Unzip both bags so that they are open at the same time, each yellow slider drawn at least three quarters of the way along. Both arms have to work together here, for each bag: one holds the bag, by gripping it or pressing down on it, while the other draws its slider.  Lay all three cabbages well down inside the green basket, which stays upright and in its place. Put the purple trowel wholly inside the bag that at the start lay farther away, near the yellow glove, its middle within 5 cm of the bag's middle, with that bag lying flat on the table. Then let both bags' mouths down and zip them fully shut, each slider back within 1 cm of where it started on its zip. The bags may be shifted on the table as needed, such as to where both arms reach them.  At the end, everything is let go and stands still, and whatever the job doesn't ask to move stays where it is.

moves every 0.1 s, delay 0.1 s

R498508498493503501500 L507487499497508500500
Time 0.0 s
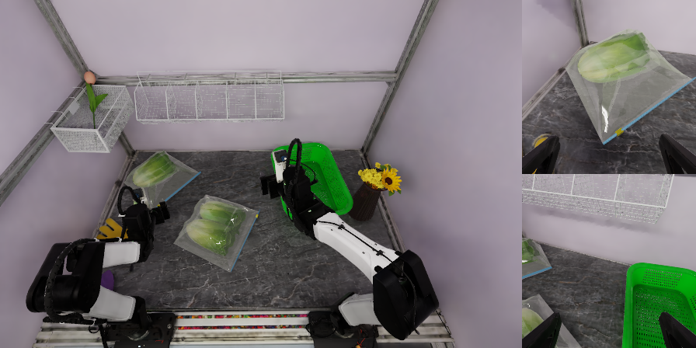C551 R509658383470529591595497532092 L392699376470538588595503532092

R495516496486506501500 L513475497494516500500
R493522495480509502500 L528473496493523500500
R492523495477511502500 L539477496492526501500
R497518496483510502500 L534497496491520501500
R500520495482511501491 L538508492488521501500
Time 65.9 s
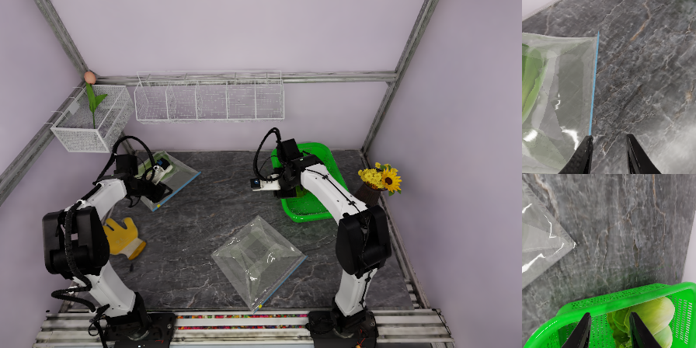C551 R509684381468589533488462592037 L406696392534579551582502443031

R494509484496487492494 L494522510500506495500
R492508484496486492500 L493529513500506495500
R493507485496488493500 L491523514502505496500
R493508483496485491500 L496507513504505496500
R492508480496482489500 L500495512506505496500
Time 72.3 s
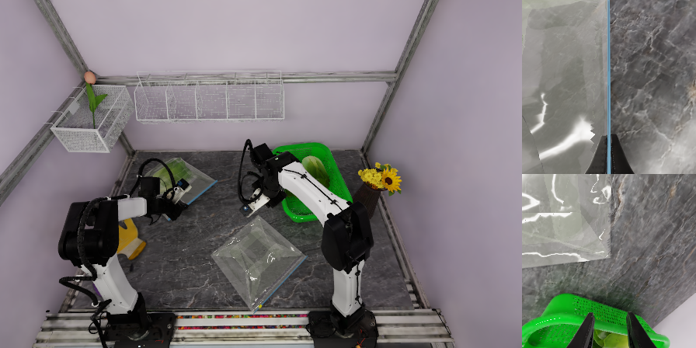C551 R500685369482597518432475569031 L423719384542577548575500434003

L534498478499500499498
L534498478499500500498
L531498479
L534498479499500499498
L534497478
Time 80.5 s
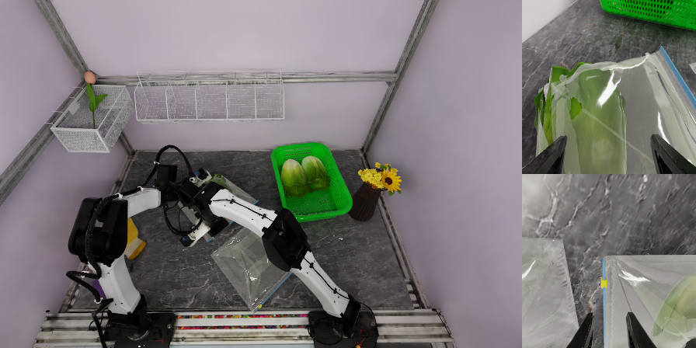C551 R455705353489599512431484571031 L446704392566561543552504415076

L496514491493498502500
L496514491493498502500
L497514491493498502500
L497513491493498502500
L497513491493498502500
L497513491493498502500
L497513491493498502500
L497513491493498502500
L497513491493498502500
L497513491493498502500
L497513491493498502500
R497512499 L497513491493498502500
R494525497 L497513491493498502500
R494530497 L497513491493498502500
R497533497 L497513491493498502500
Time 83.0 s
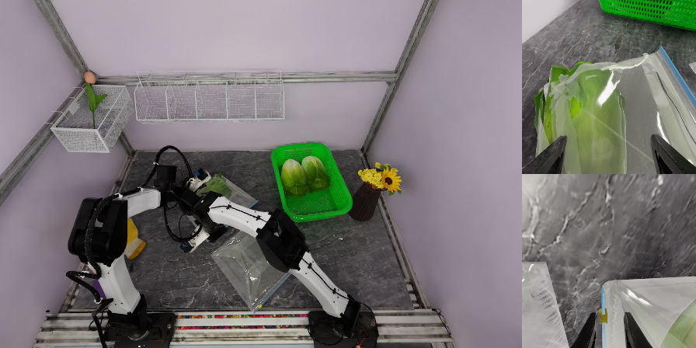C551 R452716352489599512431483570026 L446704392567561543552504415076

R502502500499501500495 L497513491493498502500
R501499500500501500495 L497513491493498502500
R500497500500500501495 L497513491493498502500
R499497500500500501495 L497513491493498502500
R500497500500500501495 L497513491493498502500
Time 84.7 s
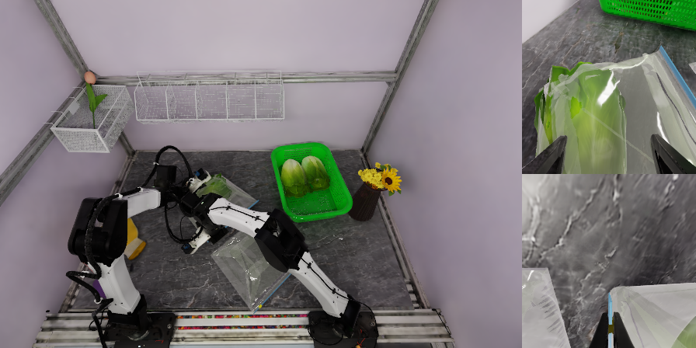C551 R453717352490599511431485571007 L446704392567561544552504415076

R522497524 L497513491493498502500
R528497530 L497513491493498502500
R529497531 L497513491493498502500
R524497526 L497513491493498502500
R526497528 L497513491493498502500
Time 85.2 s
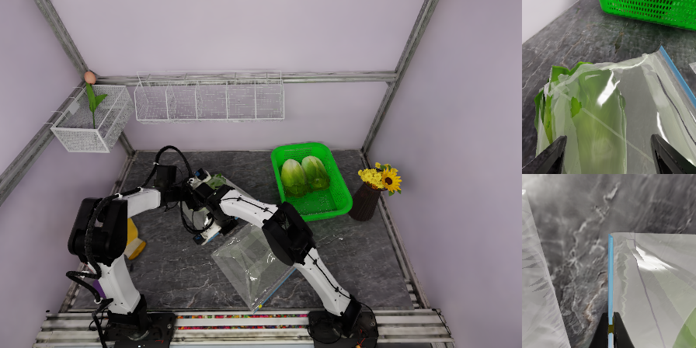C551 R464717362489599511432485571007 L446704392567561544552504415076

R527497529 L497513491493498502500
R524497526 L497513491493498502500
R526497528 L497513491493498502500
R528497530 L497513491493498502500
R524497526 L497513491493498502500
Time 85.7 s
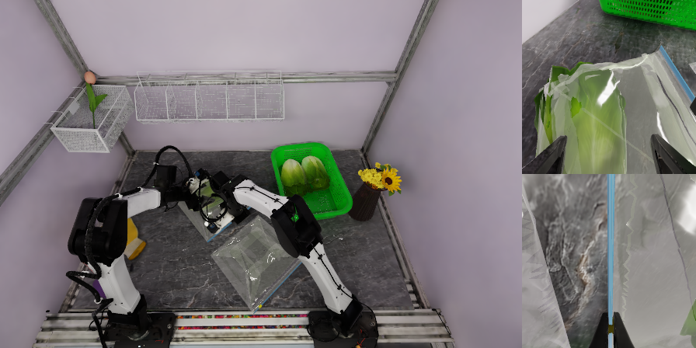C551 R473717370489599510432485571007 L446704392567561544552504415076

R526497529 L497513491493498502500
R528497530 L497513491493498502500
R523497526 L497513491493498502500
R523497526 L497513491493498502500
R521497525 L497513491493499502500
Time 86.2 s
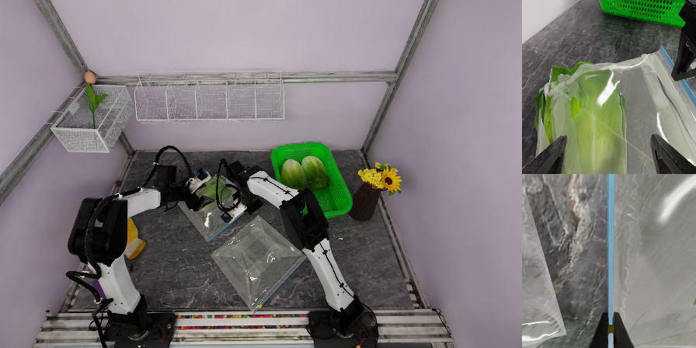C551 R483717380488599511432484571007 L445704392567561544552504415076

R518498523 L498513491493499502500
R517499521 L498513491493499502500
R510499515 L498513491493498502500
R504499509 L498513491493498502500
R501499506 L498513491493499502500
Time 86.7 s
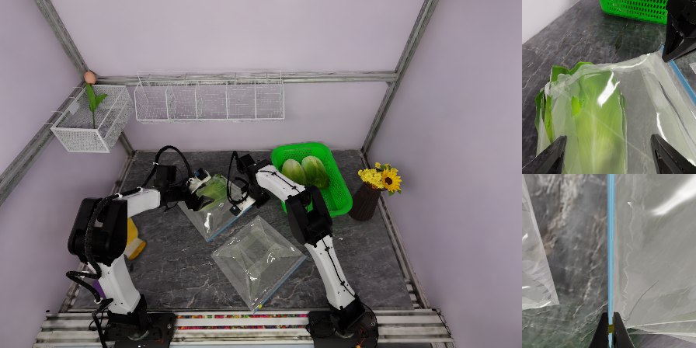C551 R490717387488599511432484571007 L445704392567560544552504415076

R500499505 L498514491492498502500
R500499505500499499525 L498513491493499502500
R500499505500499499525 L498513491493499502500
R501502502499499499515 L498513491493498502500
R504511496497499497500 L498513491493498502500
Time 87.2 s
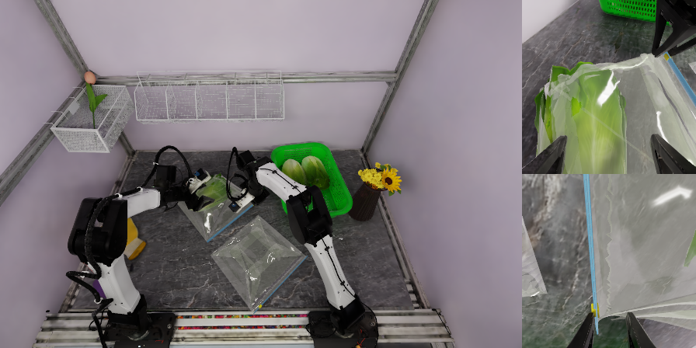C551 R488713390486598515432479570031 L445704392567561543552504415076

R505514494495500497500 L498513491493498502500
R504510494496500497500 L498513491493498502500
R503498494497500498500 L498513491493498502500
R502486493497500498500 L498513491493498502500
R502475493497500498500 L498513491493498502500
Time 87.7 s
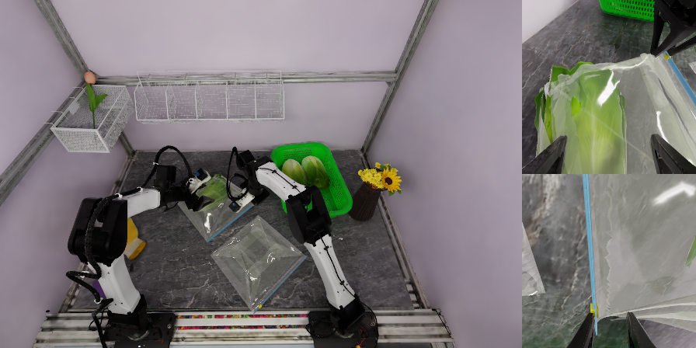C551 R489714389487598513431482570031 L445704391567561543552504415076

R499464495 L498513491493498502500
R498469497 L498513491493498502500
R500481496 L498513491493498502500
R501492495 L498513491493498502500
R500494497 L498513492493498502500
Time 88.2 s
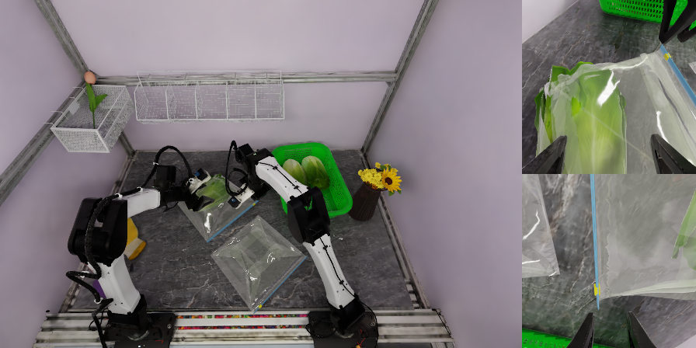C551 R489707388488599510431484571031 L445704391567561543552504415076

R499494499 L498513492493498502500
R498493500 L498513491493498502500
R498493501 L498513491493498502500
R498494501 L498513492493498502500
R499494501 L498513491493498502500
R498494501 L498513491493498502500
R499494501 L498513491493498502500
R499494501 L498513491493498502500
R499494501 L498513491493498502500
R502491499504500505505 L500500498493498502500
R505487496505499510505 L502486505493498502500
R507483494506498514500 L504474511493498502500
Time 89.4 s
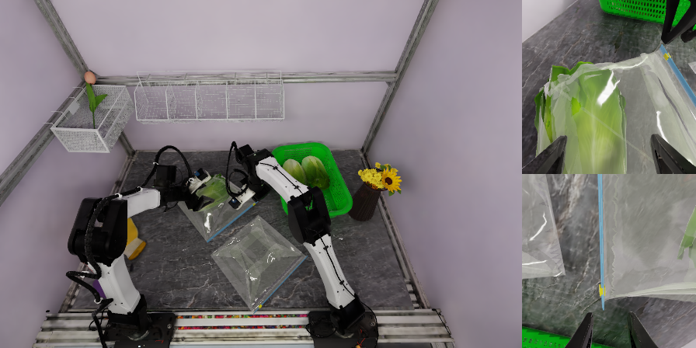C551 R491707385489599510431485571036 L445704391566562541552501415076

R501482501507498514500 L505474511496498501500
R498483504508498516513 L506462511
R496488501508497516513 L507448513505500499500
R496490493507496517507 L508434516507501498500
R495489497506496515500 L510435518511501497500
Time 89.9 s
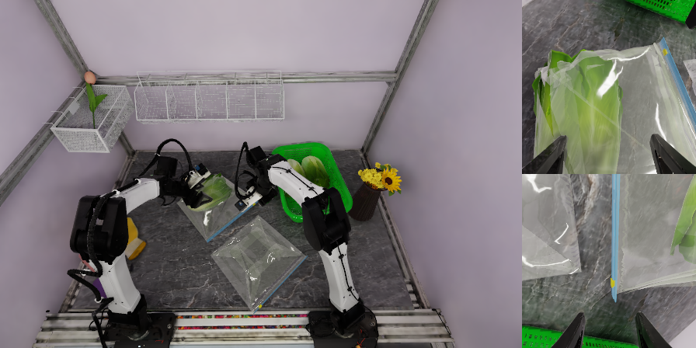C551 R494702381475596515434472570048 L443701390561572533556490418076

R491485499508496517513 L516437506514501497500
R488484498509496519513 L522442491515500497500
R489488492508496518507 L525440484516500497500
R486486493508496519513 L528442483518498497490
R483484496509497520513 L527450484519496497490
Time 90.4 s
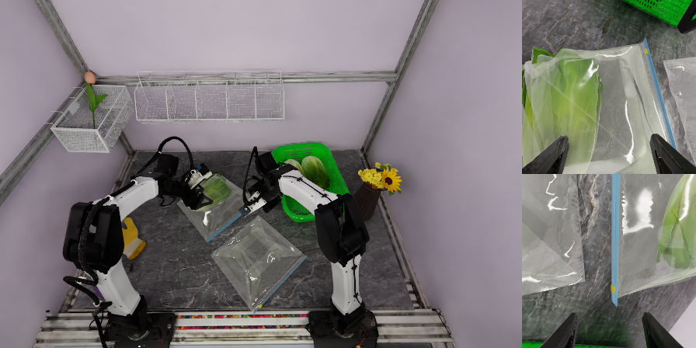C551 R493699377461590520437458566064 L446696382559575530557487419074

R482485495509497520507 L527459483518495498494
R485488498507498516500 L522458497519496496500
R484487498507498517513 L523455502520495495484
R484487497507498518513 L524455500521494495484
R484487492507497519507 L527457491520494495492
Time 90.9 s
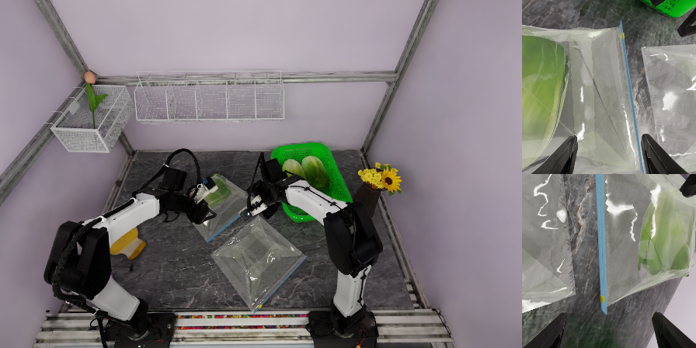C551 R489697373445580526445443561086 L451698366552580531563489423051

R485487496507498516500 L526454499521496494500
R482484496508497517506 L524460503521495493485
R481484494508497519506 L524468504520493492485
R481485490508496519500 L525474499519493492491
R483485494507497516500 L525466508519495491500
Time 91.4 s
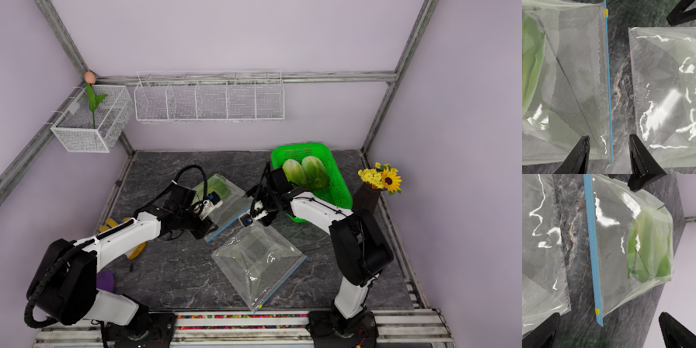C551 R486696369434569529454432558091 L455704352545583532567493426036

R486484500506497512500 L521465523521496489495
R489485503505498509500 L519465532522497488495
R492489501504498507500 L518470531521498488500
R494492500503498505500 L519471531519500488500
R495493499502498505500 L520470532519500488500
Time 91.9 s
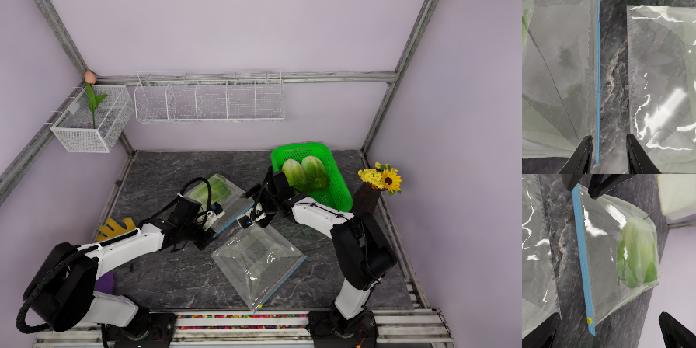C551 R484693369428563531459427554091 L455709350542583536570495429032

R496495499502498504500 L520468531519501488500
R497497499501499502500 L520466530519501488500
R499498500 L520466531519501488500
L520466531518501488500
L519467530518501489500
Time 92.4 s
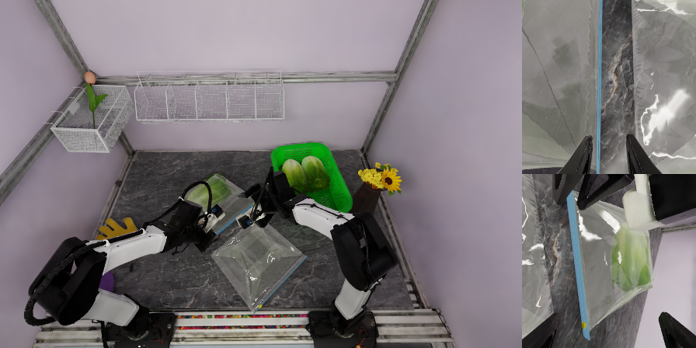C551 R483692369426560531461425553091 L455713350542583536570495429032

L519464530518501489500
L520461529518501489500
L520460530518501489500
L520459529518501489500
L520460529518501489500
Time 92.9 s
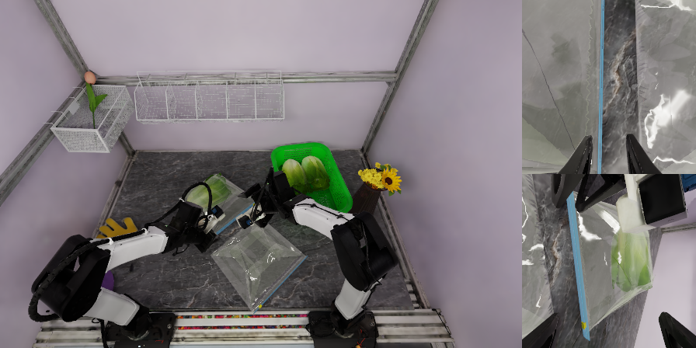C551 R483692369426560531461425553091 L455714351542583537570496429032

L520460528518501489500
L519461526517501489500
L517464523515501490500
L514469520512501492500
L511477515509501494500
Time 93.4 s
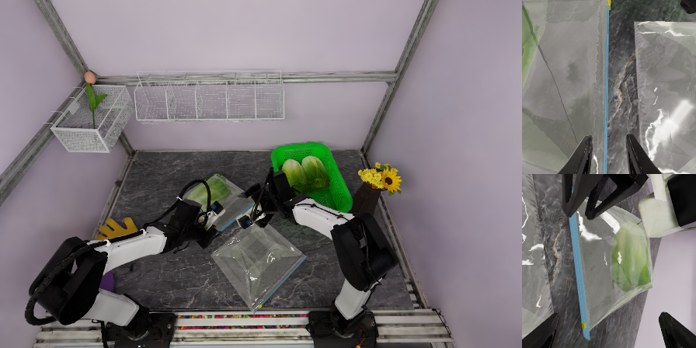C551 R483692369426560531461425553091 L458708356547576545571499429032

L508487509505501496500
L504495503502501498500
L502499500
hold
hold
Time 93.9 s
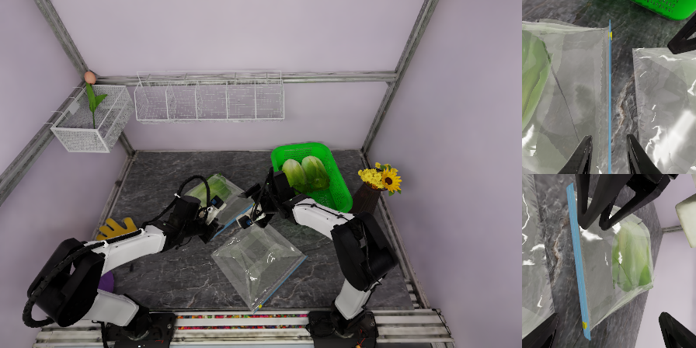C551 R483692369426560530461425553091 L459704358550572549570500429032

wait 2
L502515502
L504530504
L504533503
L501536498
L499530497
